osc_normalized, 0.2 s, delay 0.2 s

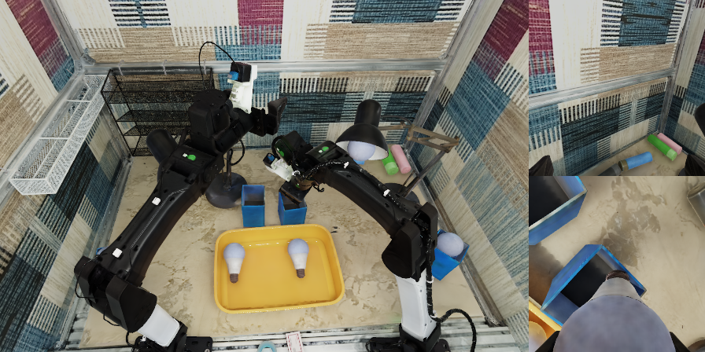R 390 -19 194, 43 7 -90, 76 -57 32, 64. L 411 70 489, 83 -56 2, -56 -83 7, 86. Camera -163 71 886, 65 0 -76, 1 -100 0

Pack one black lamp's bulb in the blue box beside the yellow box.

[0.040, 0.008, -0.036, -0.001, 0.067, 0.004, -0.16, 0.000, 0.000, 0.000, 0.000, 0.000, 0.000, -0.86]
